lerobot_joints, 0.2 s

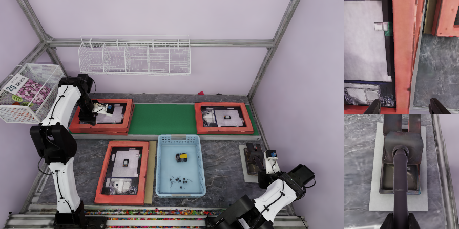R joints -59 59 34 -38 -28 -51, 188 -468 99, 60 -11 -79, -6 -99 10, 13. L joints 2 126 127 -86 -1 91, 443 322 154, 8 1 -100, -100 -2 -8, 56. Camera -108 -61 873, 63 0 -78, 0 -100 1
{"right_j1.pos": -59.4, "right_j2.pos": 59.4, "right_j3.pos": 34.5, "right_j4.pos": -38.5, "right_j5.pos": -28.4, "right_j6.pos": -51.3, "right_grip.pos": 14, "left_j1.pos": 1.6, "left_j2.pos": 126.0, "left_j3.pos": 127.5, "left_j4.pos": -86.3, "left_j5.pos": -0.9, "left_j6.pos": 90.8, "left_grip.pos": 60}

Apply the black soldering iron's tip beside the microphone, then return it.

{"right_j1.pos": -59.3, "right_j2.pos": 58.6, "right_j3.pos": 34.3, "right_j4.pos": -39.3, "right_j5.pos": -28.4, "right_j6.pos": -51.4, "right_grip.pos": 0, "left_j1.pos": 1.6, "left_j2.pos": 126.0, "left_j3.pos": 127.5, "left_j4.pos": -86.3, "left_j5.pos": -0.9, "left_j6.pos": 90.8, "left_grip.pos": 61}
